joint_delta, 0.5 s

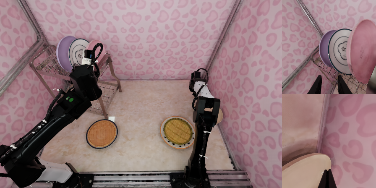R joints -11 136 117 -50 43 -34, 499 -520 85, 12 -71 -69, 20 -66 72, 0. L joints -39 80 91 -10 -71 30, 363 218 477, 84 53 -1, 46 -74 -49, 29. Camera -130 -52 873, 64 0 -77, -1 -100 -1

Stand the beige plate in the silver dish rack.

R482580615480477513500 L500500500500500500501
